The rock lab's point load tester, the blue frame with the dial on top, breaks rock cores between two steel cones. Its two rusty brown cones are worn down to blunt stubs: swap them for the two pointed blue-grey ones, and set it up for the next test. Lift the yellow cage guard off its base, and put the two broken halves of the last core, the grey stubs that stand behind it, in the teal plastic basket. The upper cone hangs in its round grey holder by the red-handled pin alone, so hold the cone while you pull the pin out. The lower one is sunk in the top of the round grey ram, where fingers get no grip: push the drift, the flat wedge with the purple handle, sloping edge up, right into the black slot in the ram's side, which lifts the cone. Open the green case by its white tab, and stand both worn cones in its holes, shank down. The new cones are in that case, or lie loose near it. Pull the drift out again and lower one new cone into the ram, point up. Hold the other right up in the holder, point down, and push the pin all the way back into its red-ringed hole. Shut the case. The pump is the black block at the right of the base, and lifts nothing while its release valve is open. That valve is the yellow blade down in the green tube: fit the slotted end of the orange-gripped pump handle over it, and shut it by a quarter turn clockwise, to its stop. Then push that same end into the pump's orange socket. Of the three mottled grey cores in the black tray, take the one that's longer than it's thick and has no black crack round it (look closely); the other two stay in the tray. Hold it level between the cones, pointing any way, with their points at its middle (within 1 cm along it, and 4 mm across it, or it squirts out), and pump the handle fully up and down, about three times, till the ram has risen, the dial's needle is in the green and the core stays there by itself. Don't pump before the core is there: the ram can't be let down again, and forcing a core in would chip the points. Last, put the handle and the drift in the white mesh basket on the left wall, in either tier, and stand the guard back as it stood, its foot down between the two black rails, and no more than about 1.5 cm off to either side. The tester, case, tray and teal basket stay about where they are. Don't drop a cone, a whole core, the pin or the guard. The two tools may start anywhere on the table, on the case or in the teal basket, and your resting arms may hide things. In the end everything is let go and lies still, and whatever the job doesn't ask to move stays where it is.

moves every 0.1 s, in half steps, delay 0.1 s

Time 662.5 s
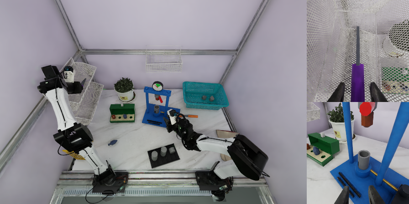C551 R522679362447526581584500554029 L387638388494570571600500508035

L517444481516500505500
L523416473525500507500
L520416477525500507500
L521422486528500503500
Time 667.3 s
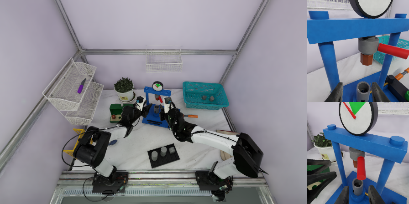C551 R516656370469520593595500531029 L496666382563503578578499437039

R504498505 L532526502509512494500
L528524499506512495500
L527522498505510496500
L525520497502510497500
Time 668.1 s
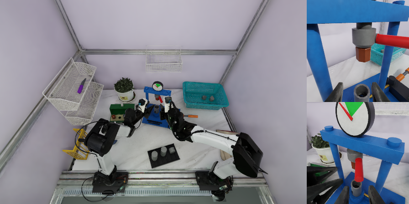C551 R517656371471520593595500530029 L499672384567497574575501433039

L521508499502506497500
L518504499500506497500
L518504499500506497500
L516508499498506499500
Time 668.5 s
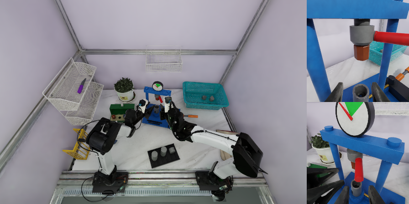C551 R517656371471520593595500530029 L500672384567496574574501433039

L516508499
L514508501
L510504500
L504500501
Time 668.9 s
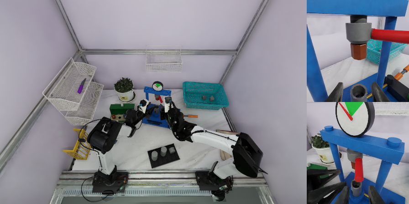C551 R517656371471520593595500530029 L502673384569496573573501431039

hold
hold
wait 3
R496504512 L512498514
R491506526 L527496528
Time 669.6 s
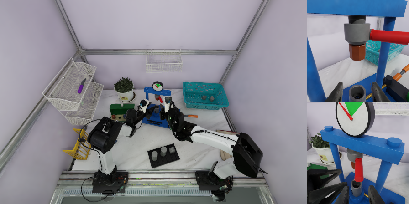C551 R517656371471520593596500530029 L502673384569496572572500431039

R488506536 L536494538
R486502535 L538502536
R487496523 L522512527493496502500
R487490520 L511510521492496504500
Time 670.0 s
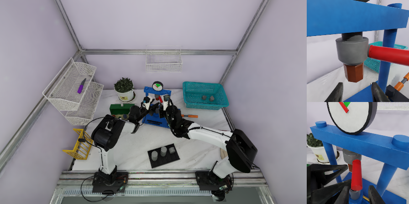C551 R516659376473523593596499528029 L508669388571492570570502429039

R487488520504498505500 L505506516490494503500
R487488523504498505500 L503498515492494504500
R489490517 L503498510492496504500
R492490507 L500498507492496504500
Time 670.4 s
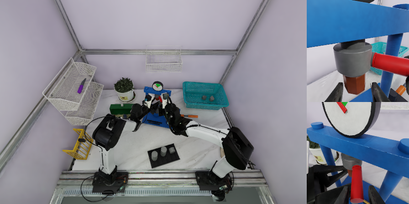C551 R515659380473523593596500528029 L510668391571493570571501429039

R493490502 L498492503495496504500
R494486501505498504500 L496482502
R494488501 L496472499
R494488501 L496466499
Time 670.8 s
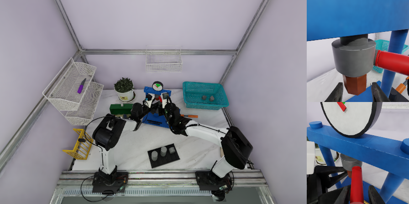C551 R515660380472523593596500529029 L511670392571497570571500429039

R494490501 L496466499
R496492499 L496472499
R496496499 L496478499
L496480499
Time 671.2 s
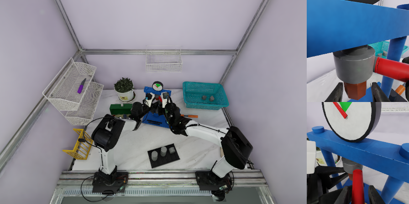C551 R514658381472521594596501529029 L511668392571497571571500429039

L496480499
L496486499
L497496500
hold
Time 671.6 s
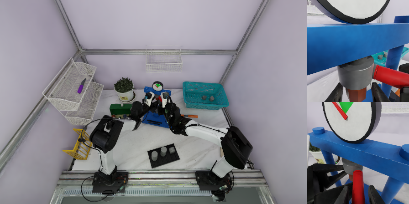C551 R514658381472521594596501529029 L510665392570496572572500430039

hold
hold
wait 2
R502502501498500499492 L500500500500500500492
R502500501498500499492 L500500500500500500492
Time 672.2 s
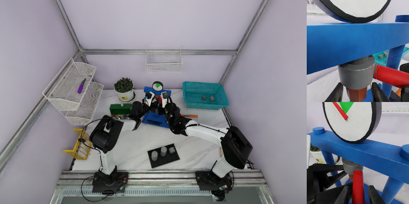C551 R514658381472521594596501529028 L510665392570497572572500430038

R501502498498500499484 L500500500500500500484
R500504497498500499486 L500500500500500500484
R501506498498500499489 L500500500500500500484
R503506500498500499490 L501500498500500500492
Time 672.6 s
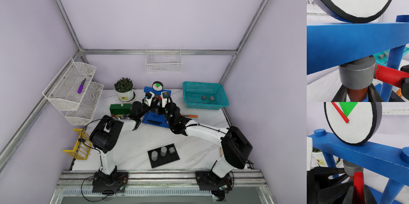C551 R514657381471520594596501529015 L510665392569497572572500431027

R503506500498500499494 L501500498500500500492
R501506498498500499494 L500500500500500500492
R501506498498500499494
R501506498
